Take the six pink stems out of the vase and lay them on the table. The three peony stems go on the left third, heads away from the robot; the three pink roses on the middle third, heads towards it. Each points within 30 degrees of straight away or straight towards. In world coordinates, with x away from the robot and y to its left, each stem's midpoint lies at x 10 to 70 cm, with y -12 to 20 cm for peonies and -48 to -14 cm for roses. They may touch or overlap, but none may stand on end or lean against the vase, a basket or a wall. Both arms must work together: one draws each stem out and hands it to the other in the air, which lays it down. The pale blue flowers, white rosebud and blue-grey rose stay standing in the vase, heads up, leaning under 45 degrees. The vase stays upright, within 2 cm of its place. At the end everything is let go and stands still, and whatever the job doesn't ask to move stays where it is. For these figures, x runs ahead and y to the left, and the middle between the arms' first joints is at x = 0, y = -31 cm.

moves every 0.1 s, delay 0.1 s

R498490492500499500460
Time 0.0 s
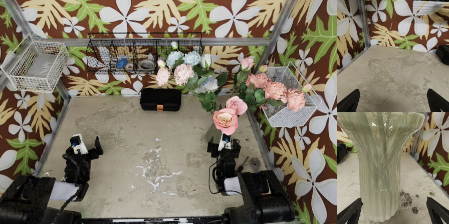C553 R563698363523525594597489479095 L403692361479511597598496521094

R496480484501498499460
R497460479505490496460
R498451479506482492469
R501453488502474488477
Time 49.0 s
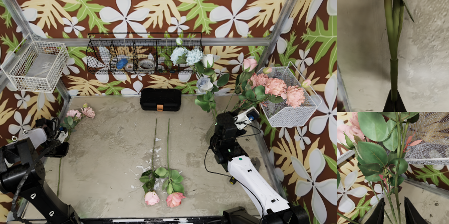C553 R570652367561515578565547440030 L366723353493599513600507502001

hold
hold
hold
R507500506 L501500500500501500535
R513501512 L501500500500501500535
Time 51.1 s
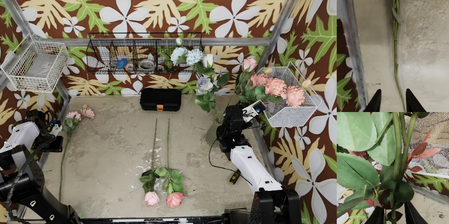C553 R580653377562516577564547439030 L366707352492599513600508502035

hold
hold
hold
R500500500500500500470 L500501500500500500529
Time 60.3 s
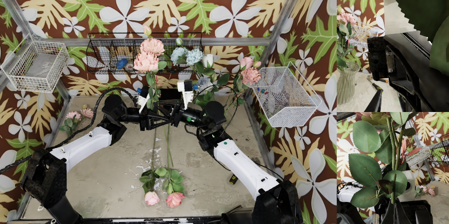C553 R488622352405483527517547587003 L500634348598488485482465408033

R501495497 L498500510499496499500
R500496496 L498501509499496499500
R500496496 L498500508499496500500
R500496496 L498501507499497500500
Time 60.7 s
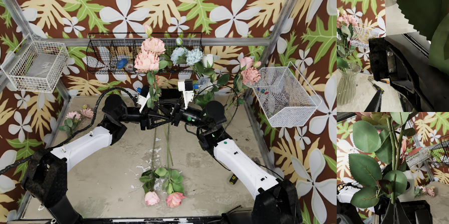C553 R488621353406483528517546587003 L501634349598488486482466408033

R500497496 L498501507499497500500
R500497496 L498501506499497500500
R499497496 L498501506499497500500
R499497496 L498501506
R499497496 L498502505
R499497496 L498502505
R499497496 L498502505
R499497496 L498502505
R499497496 L498502505
R499497496 L498502505
R499497496 L498502505
R499497496 L498502505498498500466
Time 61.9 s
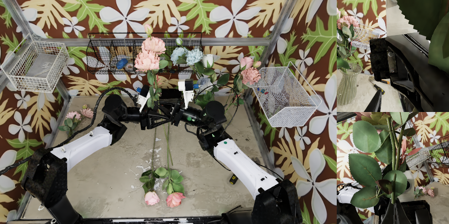C553 R488621353406482528517546587003 L501633349598488486483466408033

R499497496 L498502505498498500466
R497497491501496500498 L498504507497497501484
R494495485502494499498 L497505509497497501500
R494495485502494499498 L497505509497497501500
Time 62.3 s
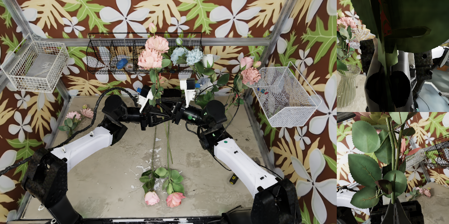C553 R490622356407482532520547586003 L501633348598487485481468407001

R494495485502494499498 L497505509497497501500
R494495485502494499498 L497505509497497501500
R494495485502494499498 L497505509496497501500
R494495485502494499498 L497505509497497501500
R494495485502494499498 L497505509497497501500
R495496486502494499498 L497505509497497502500
R495496485502494499498 L497505509497497502500
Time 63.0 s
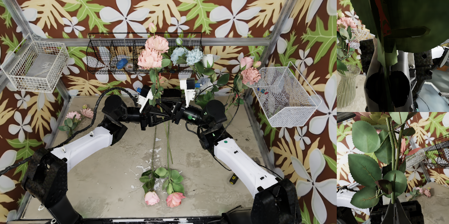C553 R490622356407483532520547586003 L501632348598487485481468407001

R495496485502494499498 L497505509497497502500
R494496485502494499498 L497505509497497501500
R494496486502494499499 L497505509497497501500
R495496486502494499498 L497505509497497502500
R495496485502494499499 L497505509497497502500
R494496485502494499498 L497505509497497502500
R494496485502494499498 L497505509497497501500
R495496486502494499521 L497505509497497501500
R495496486502494499521 L497505509497497502500
R495497486502495499515 L497505508497497502500
R497499490502496499500 L498504504497498501500
R498499490502496499500 L498503504498498501500
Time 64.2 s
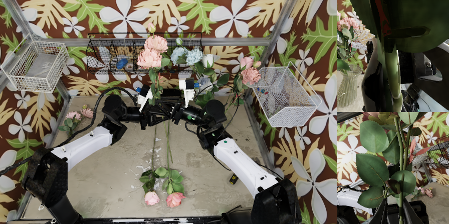C553 R489621355406482530519547586023 L501633349598487486483467407001

R498499490502496499500 L498503504497498501500
R505500488502497499500 L497504504497498502500
R512502485502497499500 L497505504497498502500
R528504480501501498500 L489511505496496504500
R543505473500504497500 L482517505496494506500
R552500467498514494500 L462533505495490511500
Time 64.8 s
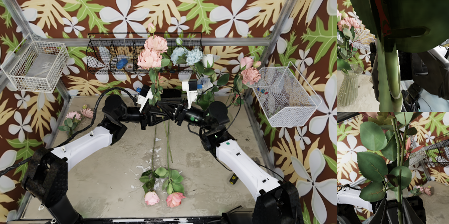C553 R495622350406484529519547586023 L499636353599489493489464408001

R557498473495525492500 L447542496496491516500
R554515498486537489500 L444537473502497517500
R549534520478544487500 L446529462507502517500
R544547538473546487500 L447533461507503517500
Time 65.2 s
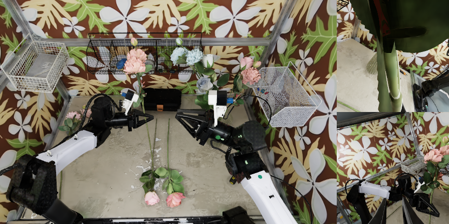C553 R509608328410481539530536588023 L477654362597510520522451416001

R545551544474546487500 L448540464505504518500
R546557548475546486500 L449545466502503518500
R548558547477545486500 L450543468500502517500
R551560549480545485500 L452539471500501517500
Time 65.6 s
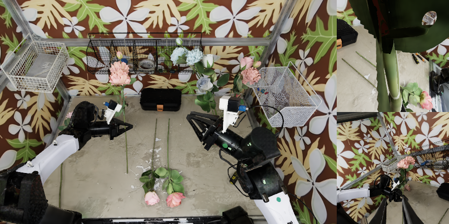C553 R516612332425494565557545569023 L454673361587536533547454425001

R555562550482545485500 L454535477500499517500
R559568555482546484500 L456533485499496519500
R562576559482547483500 L452545490495492524500
R566583562481549482500 L448555498490487530500
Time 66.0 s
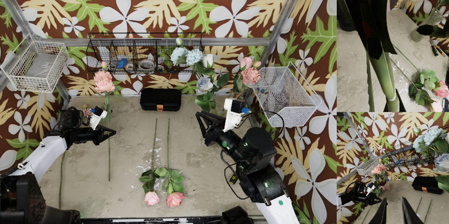C553 R525621341447506585577545545023 L436680362575550544565458436001

R570586563480551481500 L444563503485483536500
R575581561482554480500 L443569509481480540500
R581574557484557479500 L441571511479478543499
R586569552485558478500 L442574509480480543499
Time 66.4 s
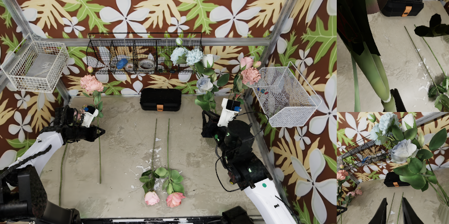C553 R535641358482525595592538508023 L422690369551570549585464463001

R589566548485559478500 L436582511480478545499
R582554537488551480500 L433587510482479542499
R574542527490543483500 L442588500481481533498
R560524515494533487500 L457578486482487525498
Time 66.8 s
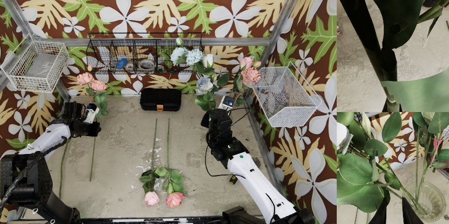C553 R549658374522537590592522468023 L410700379521583552597488481001

R500500500500500500500 L500500500500500500500
R500500500500500500500 L500500500500500500500
R504503498 L506494497500502498500
R518513500496508496500 L512495497499503496500
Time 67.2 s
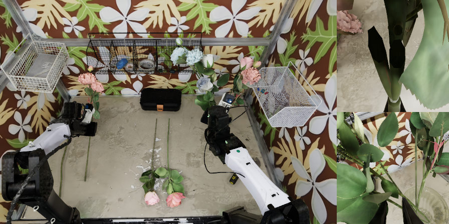C553 R546654376517533593592527473023 L404702380509585552599498487000

R521519500494510494500 L519495497499504493500
R523520500493511494500 L521496497500505491500
R524520499493511494500 L522496498500505490500
R525521499493512494500 L523496498500505490500
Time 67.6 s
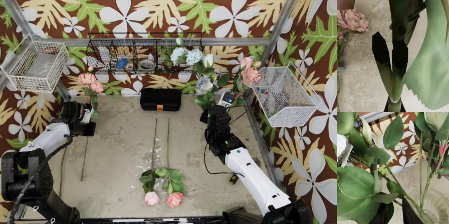C553 R546654376516533593592528474023 L402701379506585551599500488000

R523519499493511494500 L523496498500505490500
R520517498494510494500 L523496498500505490500
R515512496495508495500 L522496498500505491500
R510507496497505496500 L519496498501505492500
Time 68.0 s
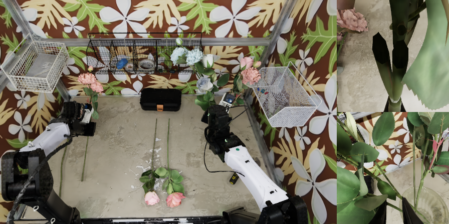C553 R550658377523536590591524467023 L404701379509585551599497487000

R507505497498503497500 L516497499501504494500
R504504498 L511497499501504495500
R501503499 L508497499501503497500
L505497500501503499500
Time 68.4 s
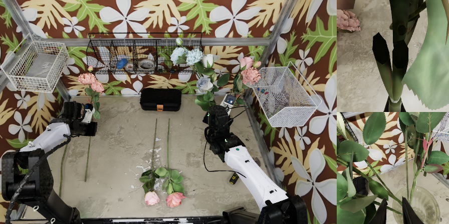C553 R552659376527537589591521463023 L406701379514585551599491486000

L503498500
L501498500
L501498500
L501498500
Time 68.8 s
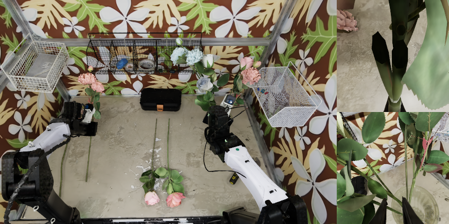C553 R552659376528537589591520463023 L407701379515585551599491486000

R500500500501500500500 L505501493495503494500
R502500500500501500500 L508505486489505488500
R504500500501503500500 L514510476480507478500
R507499501501504499500 L518519468472510472500
R510500501501506499500 L521530462466510467500
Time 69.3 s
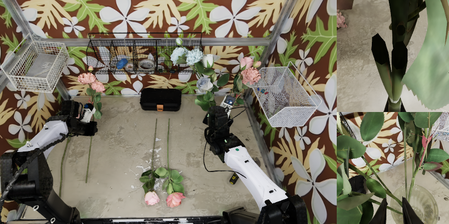C553 R552660376529538588591519462023 L411698376532584543594475478000

R512501502501507498500 L522539456460508464500
R516502503500508498500 L523550449454506465500
R518502503501509497500 L523559441446504466500
R518501504501509497500 L521564438444501474500
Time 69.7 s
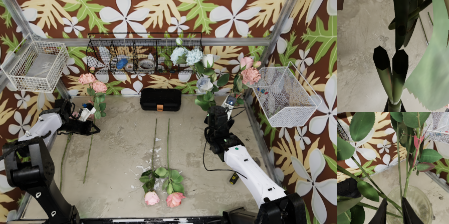C553 R556661376535538585588516456023 L415698376566570528574446459000

R515500504502508497500 L518567432440498482500
R513499504502507498500 L514567427436495491500
R512498504502506498500 L512569425436495497500
R510498504502505499500 L510571426437495501500
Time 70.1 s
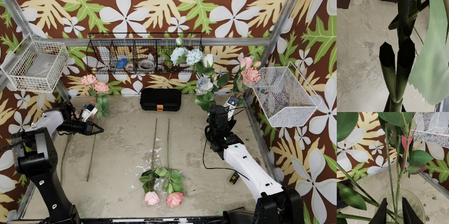C553 R560663377542538583586513451023 L418700377579556523560434454000

R508497504502504499500 L508572425438496503500
R505496503502503500500 L507571424439497505500
R503495503503502500500 L506569424440498506500
R502494503503502500500 L505568424441498507500
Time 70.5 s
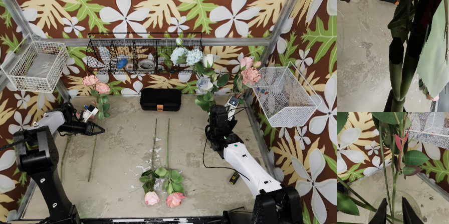C553 R561663377544538582585512449023 L418702378581554522557430457000

R502494503503502500500 L505567424441499507500
R502495502 L505567424442499507500
R501495502 L505567424442499507500
R500495502 L505566424442499507500
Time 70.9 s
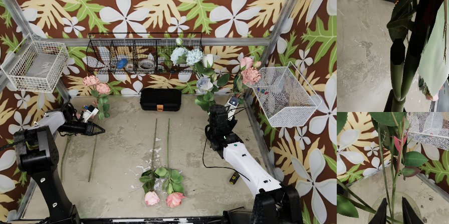C553 R561663378545536581584513448023 L418702378582554522557430457000

R500496501 L505566424442499507500
R500497501 L505566424442499507500
R499497501 L505566424442499507500
R499497501 L505566424442499507500
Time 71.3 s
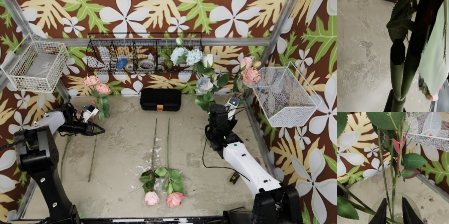C553 R562663378546536582584513447023 L418702378582554522557430457000

R499497501 L505566424442499507500
R499498501 L505566424442499507500
L505566424442499507500
L505566424442499507500
R500500500 L500500500500500500500
